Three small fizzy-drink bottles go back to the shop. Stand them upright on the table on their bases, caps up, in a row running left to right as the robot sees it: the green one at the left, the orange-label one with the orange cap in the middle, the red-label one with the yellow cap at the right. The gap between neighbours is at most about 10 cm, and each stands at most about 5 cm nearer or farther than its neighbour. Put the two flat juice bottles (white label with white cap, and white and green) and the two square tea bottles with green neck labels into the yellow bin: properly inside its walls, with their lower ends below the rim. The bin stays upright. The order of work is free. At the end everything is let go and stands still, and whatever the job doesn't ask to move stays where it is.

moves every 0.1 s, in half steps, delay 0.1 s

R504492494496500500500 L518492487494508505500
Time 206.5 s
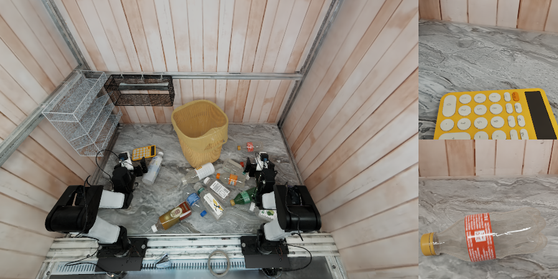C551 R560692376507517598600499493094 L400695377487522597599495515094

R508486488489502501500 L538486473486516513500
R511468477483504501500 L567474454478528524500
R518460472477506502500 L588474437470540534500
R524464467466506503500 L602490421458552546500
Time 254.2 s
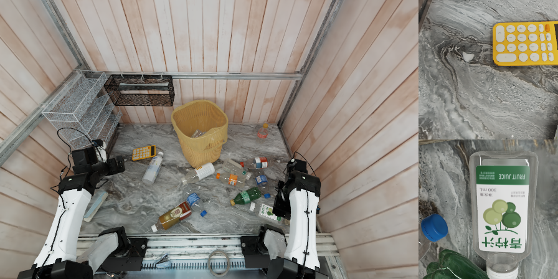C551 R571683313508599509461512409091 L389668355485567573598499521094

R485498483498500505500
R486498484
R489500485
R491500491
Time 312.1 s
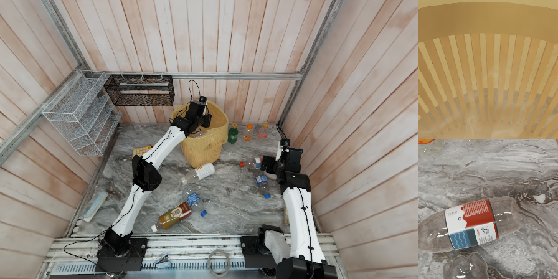C551 R572668356516567573598500479094 L493665427527550582595502468059

L488386464516506506500
L481356449521506508500
L462330436524506509515
L445308433527504505515
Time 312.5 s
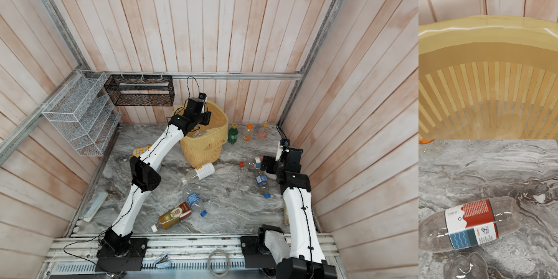C551 R572668356516567573598500479094 L491656426528547584594505466062

L422336432517500503518
L403388439504494505511
L376454447485488507516
L354494456474484506511
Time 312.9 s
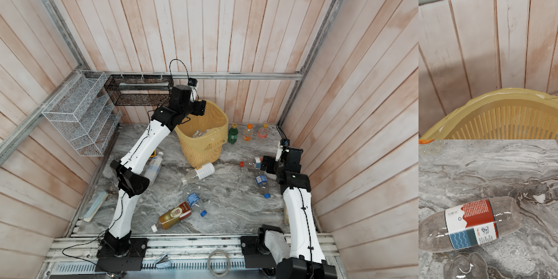C551 R572668356516567573598500479094 L481630417528537589594507467086

L363510458472486502506
L381508454473488499500
L424500456480492496500
L452496458485496496500
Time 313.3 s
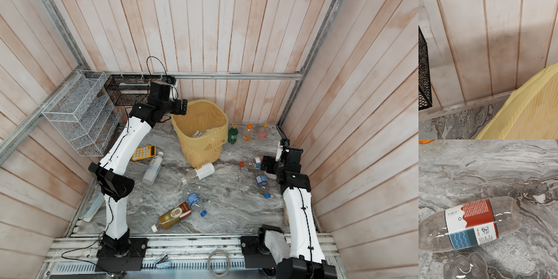C551 R572668356516567573598500479094 L459630415518547586597505477094

L477500464488500497500
L488502470490502498500
L492498473493502499500
L493494475
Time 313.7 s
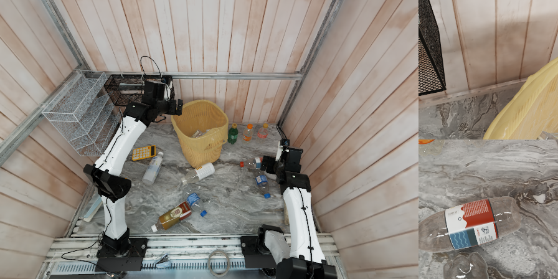C551 R572668356516567573598500479094 L455631413518550585597503478094

L494492477
L492492477
L493490479
L493490485
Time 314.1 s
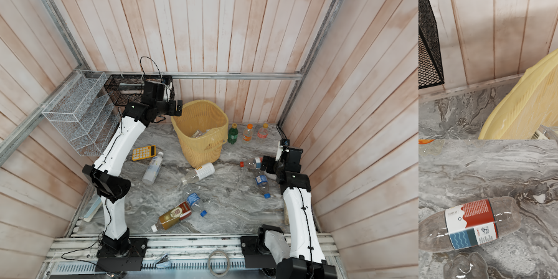C551 R572668356516567573598500479094 L455631411518552584597502477094

L497494493
hold
L502508504
L502508504
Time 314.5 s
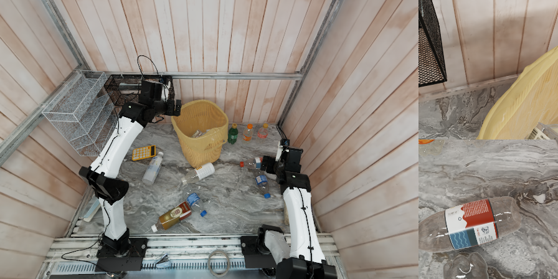C551 R572668356516567573598500479094 L454629409519551584597502477094

L502504504
L502504504
L502504504
L502504504
L502504504
L502504504
L502504504
L502504504
L502504504
L502504504
L502504504
L502504504
L502502504
L501502502
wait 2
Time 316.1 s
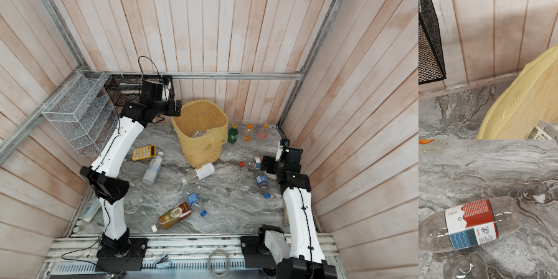C551 R572668356516567573598500479094 L454630410519552583597502477094

L500496500
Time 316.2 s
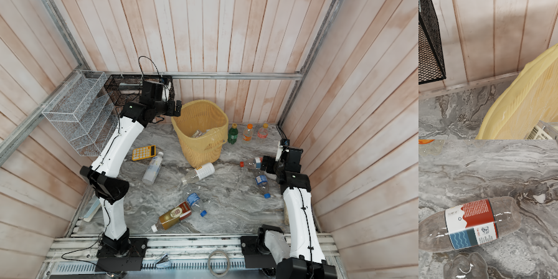C551 R572668356516567573598500479094 L455630410519552583597502477094

done
